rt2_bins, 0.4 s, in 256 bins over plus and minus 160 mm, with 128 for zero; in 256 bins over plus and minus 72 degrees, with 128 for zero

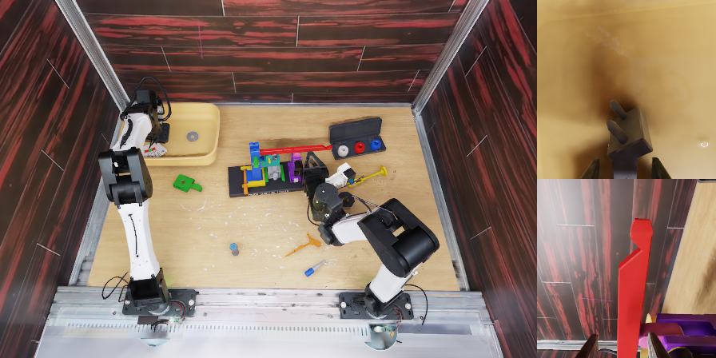R 389 -124 172, 99 13 0, 0 -3 -100, 35. L 557 410 41, 34 20 -92, 2 -98 -21, 36. Camera -137 -15 981, 49 2 -87, 2 -100 -1

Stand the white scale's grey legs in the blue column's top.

0 128 128 128 128 128 128 163 129 128 137 128 128 128 255
